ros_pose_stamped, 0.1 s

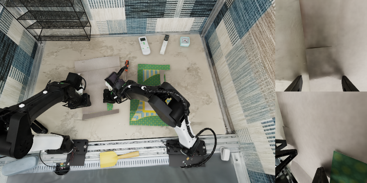R 246 136 15, -11 66 -74, 11 -74 -67, 0. L 222 250 15, 1 -8 -100, 16 -98 8, 58. Camera -11 -49 807, 37 0 -93, 1 -100 1
right_pose: {position: {x: 0.2464, y: 0.1356, z: 0.0154}, orientation: {x: -0.931, y: -0.071, z: 0.030, w: 0.356}}
right_gripper: {position: 0.0000}
left_pose: {position: {x: 0.2216, y: 0.2498, z: 0.0154}, orientation: {x: 0.996, y: 0.082, z: 0.003, w: 0.038}}
left_gripper: {position: 0.0581}

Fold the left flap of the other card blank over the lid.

right_pose: {position: {x: 0.2363, y: 0.1189, z: -0.0074}, orientation: {x: -0.942, y: -0.062, z: 0.046, w: 0.326}}
left_pose: {position: {x: 0.2315, y: 0.2248, z: 0.0164}, orientation: {x: 0.992, y: 0.073, z: 0.015, w: 0.103}}
left_gripper: {position: 0.0584}
